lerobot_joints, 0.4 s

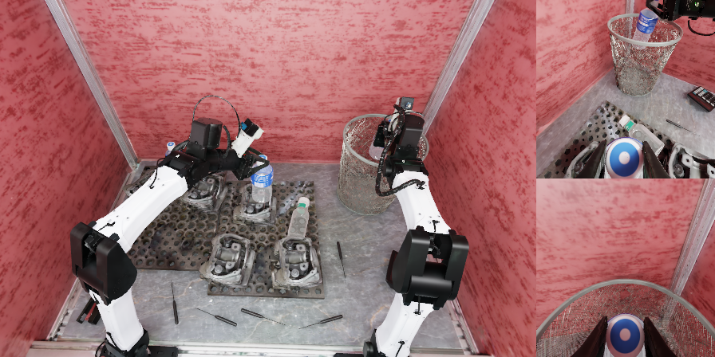R joints -7 105 95 0 2 0, 572 -382 354, 97 -17 -16, -17 -98 2, 29. L joints -25 105 103 -26 31 12, 438 -3 324, 45 -79 -40, -86 -51 5, 29. Camera -134 -41 882, 67 2 -74, 3 -100 0
{"right_j1.pos": -6.7, "right_j2.pos": 105.0, "right_j3.pos": 95.4, "right_j4.pos": 0.4, "right_j5.pos": 2.4, "right_j6.pos": 0.5, "right_grip.pos": 32, "left_j1.pos": -25.1, "left_j2.pos": 105.0, "left_j3.pos": 103.3, "left_j4.pos": -26.0, "left_j5.pos": 31.4, "left_j6.pos": 12.0, "left_grip.pos": 32}

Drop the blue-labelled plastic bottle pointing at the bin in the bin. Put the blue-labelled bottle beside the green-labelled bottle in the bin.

{"right_j1.pos": -8.3, "right_j2.pos": 101.7, "right_j3.pos": 92.0, "right_j4.pos": 8.0, "right_j5.pos": -0.5, "right_j6.pos": 0.9, "right_grip.pos": 75, "left_j1.pos": -25.0, "left_j2.pos": 103.0, "left_j3.pos": 104.0, "left_j4.pos": -24.9, "left_j5.pos": 32.2, "left_j6.pos": 12.7, "left_grip.pos": 15}
